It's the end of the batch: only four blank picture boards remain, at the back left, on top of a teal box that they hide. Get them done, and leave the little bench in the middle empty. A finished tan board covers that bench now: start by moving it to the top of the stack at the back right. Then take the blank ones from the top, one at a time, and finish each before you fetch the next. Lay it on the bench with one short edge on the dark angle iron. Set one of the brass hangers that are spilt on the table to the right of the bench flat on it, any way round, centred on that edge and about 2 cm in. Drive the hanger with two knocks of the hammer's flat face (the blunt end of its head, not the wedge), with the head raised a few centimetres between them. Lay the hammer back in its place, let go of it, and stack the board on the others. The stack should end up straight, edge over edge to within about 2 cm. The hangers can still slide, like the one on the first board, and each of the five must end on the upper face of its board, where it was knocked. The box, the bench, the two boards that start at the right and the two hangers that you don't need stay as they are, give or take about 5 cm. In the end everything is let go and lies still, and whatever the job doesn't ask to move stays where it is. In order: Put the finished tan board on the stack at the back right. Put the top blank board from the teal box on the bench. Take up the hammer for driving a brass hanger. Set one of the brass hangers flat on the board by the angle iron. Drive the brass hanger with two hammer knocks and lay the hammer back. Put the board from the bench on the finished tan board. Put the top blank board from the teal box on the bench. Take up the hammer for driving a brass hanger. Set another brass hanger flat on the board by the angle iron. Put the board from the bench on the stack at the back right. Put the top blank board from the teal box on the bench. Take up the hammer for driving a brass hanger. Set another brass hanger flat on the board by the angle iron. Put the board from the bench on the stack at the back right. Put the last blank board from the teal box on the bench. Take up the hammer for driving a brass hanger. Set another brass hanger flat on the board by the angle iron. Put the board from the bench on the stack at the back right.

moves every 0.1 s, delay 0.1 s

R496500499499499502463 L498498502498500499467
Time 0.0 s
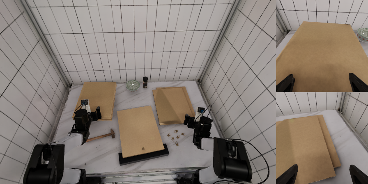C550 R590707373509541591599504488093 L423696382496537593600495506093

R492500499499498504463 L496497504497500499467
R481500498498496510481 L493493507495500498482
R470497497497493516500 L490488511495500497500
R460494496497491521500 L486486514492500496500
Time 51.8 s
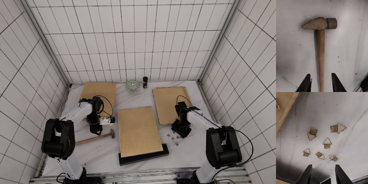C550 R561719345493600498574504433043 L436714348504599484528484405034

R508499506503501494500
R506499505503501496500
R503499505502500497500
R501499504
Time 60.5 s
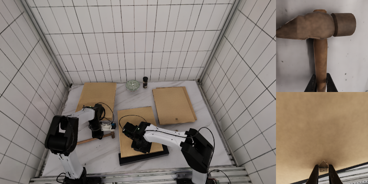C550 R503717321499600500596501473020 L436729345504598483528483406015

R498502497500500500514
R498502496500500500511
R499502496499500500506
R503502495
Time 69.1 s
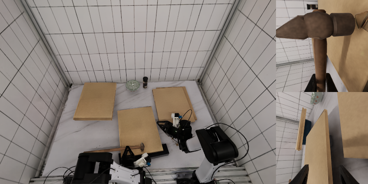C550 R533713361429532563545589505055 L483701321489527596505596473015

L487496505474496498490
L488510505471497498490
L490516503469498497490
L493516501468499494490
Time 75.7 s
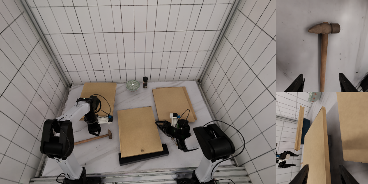C550 R530716362428534560546589504055 L433713349506599486533485407059

R475505497499492500500 L482489504509474497500
R481502498500494500500 L482489506510473497500
R486503498500496500500 L482489508510472496500
R492500497498497504494 L482489511509472496500
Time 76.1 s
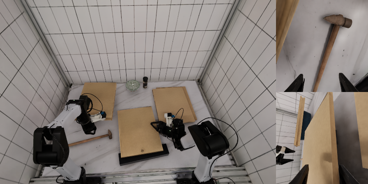C550 R523717362424534555545589507055 L426708349510599496554492416059

R496496497498498508494 L482489513509472495500
R498487498497499515485 L482488516509472494500
R499480498496498521488 L482487519510472494500
R500478497496498523479 L482486524511473494500
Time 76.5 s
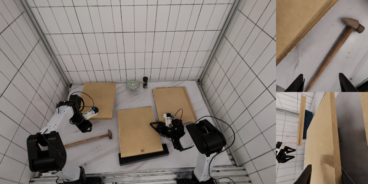C550 R521718361421531553539592504042 L419705351513599507575495434059

R498471496498497524485 L482484529512473494500
R496471496502497519482 L481483537513473493500
R495473496504496513489 L480482542513472493500
R495477496505496508491 L480484548513472492500
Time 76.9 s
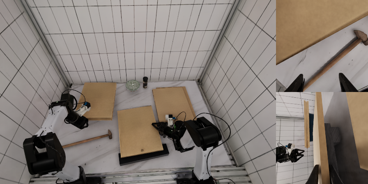C550 R523716362418521554523597496018 L413701357515597518589495455059

R496483496504497505500 L480490552512473492500
R496486496504497504500 L486497541509480493500
R497489496503498503500 L486499543508481494500
R498491497502498502500 L486497546509481493500
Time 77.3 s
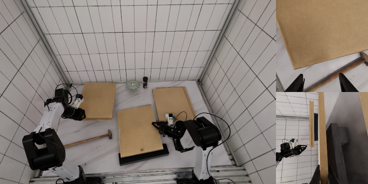C550 R522713362417516553518598498012 L407697368515594530597492478059

R499493497502498501500 L485496548509482494500
R499494498502498501495 L484499551510482494500
R499494498503499501495 L484500552509482494500
R499495499 L484501557510482494500
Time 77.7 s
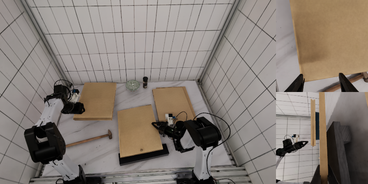C550 R522712361416515552517599499011 L404697378515592537599488492059

R500497500 L487501545509486495500
R501493502502500501489 L487502545509486495500
R501487503503500501490 L487502547508486495500
R500483504504499502490 L485503557509486495500
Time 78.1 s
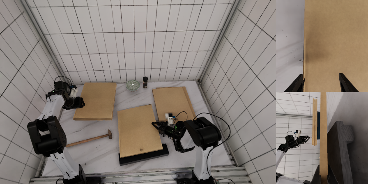C550 R522711361416513552516599501010 L401697389514589543598483504059

R502471508505499504490 L486505552509487496500
R504459511507499506490 L490506543507489496500
R510452516508499507490 L494507530506492498500
R514447521509499508490 L496507523505495499500
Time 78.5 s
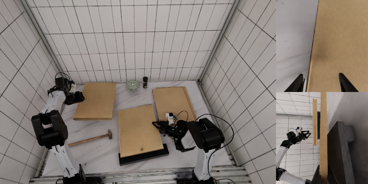C550 R523709361415514551516599500010 L398699401512587548597479514059

R522454527507500507490 L498510516505497500500
R528464530505500506490 L498514514504497500500
R533475530503501505490 L499517512503498500500
R534483529501500504490 L500520510
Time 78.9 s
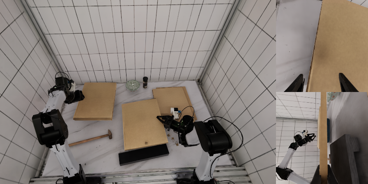C550 R531702368416510554513599502010 L397699403511585551596477516059

R529487525501499503490 L501519510
R528492524500499503490 L501518509
R530497524 L501517509
R528498523499498502490 L501516509
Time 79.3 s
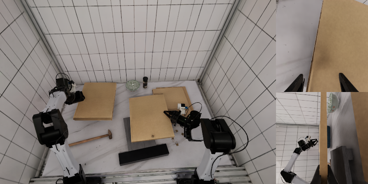C550 R543700376418508557511599501010 L397701403511585551596477516059

R531497525500499501490 L501514509
R533495526500500501490 L501514509
R530495524 L501514508
R532497525500499501490 L501514508
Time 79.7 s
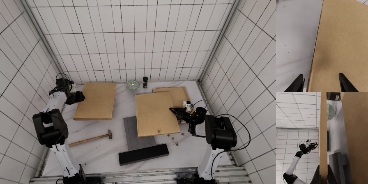C550 R553700383420508559510599500010 L397701404511585552596477516059

R533498525500499502490 L502514508
R530499523499499502490 L502512507
R532499524 L501506505
R534498525499500501490 L499500504
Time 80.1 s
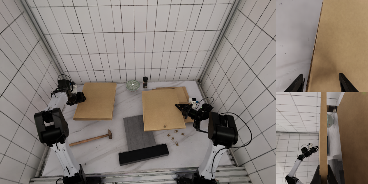C550 R565701391422508562510600500010 L398706405512585552596477517059

R531497524 L498497502
R533499524499500501490 L498498501
R532502523 L498498500
R528503520498498502490 L499499499
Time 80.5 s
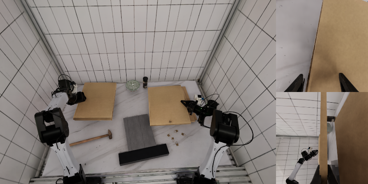C550 R576701399423508564511599501010 L397705406511584553596477517059

R524505518498498501490
R519505515498497500490
R514505513499496500490
R511504511499496500490
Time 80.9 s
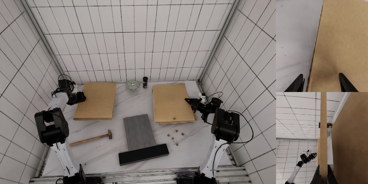C550 R583703404425509565513599501010 L397705406511584553596477517059

R509503508498496501490
R508502507498496501490
R507500506499496501490
R507500506499496501490
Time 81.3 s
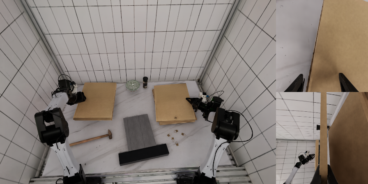C550 R586705407425511565515599501010 L397705406511584553596477517059

R507500506499496501490
R506500506499496501490
R504499504499496502490
R502497502499496502490
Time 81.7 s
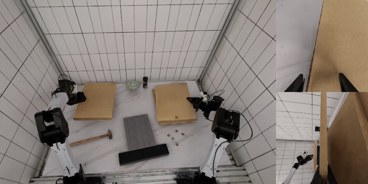C550 R588707408426512566517599501010 L397706406511585552596477517059

R501496501498496503490
R500495501499496503490
R501494502499496503490
R501494502499496503490 L500498500
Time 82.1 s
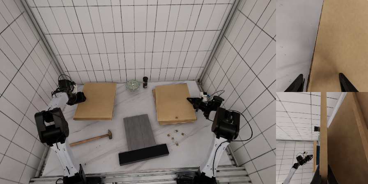C550 R588707408425512565517599501010 L397706406511585552596477517059

R500494501499497503490
R499497499499497503490
R498500497498498503490
R498500498
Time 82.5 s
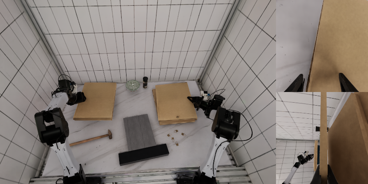C550 R588706409424511564515599501010 L397706406511585552596477517059

hold
hold
hold
hold
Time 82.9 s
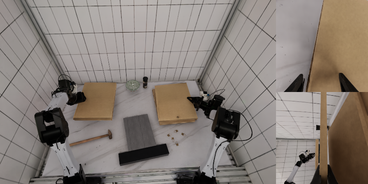C550 R588706408423510563513599500010 L397706406511585552596477517059

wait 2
R500503502
R501505504501499499490
R501510505
R501514506
R500519503
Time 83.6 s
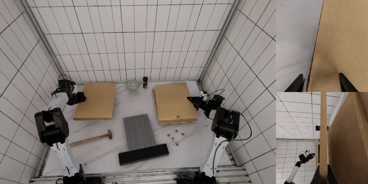C550 R589708410423511563513599500010 L397706406511585552596477517059

R499520501
R499516501502499498490
R499510501503499498490
R499505501503499498506
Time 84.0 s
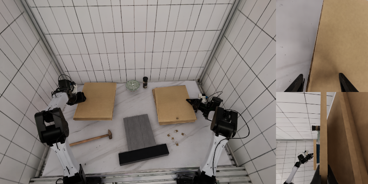C550 R589713410423511562512599498010 L397706406511585552596477517059

R499504501503499498500
R499504500
R499504500
R499504500
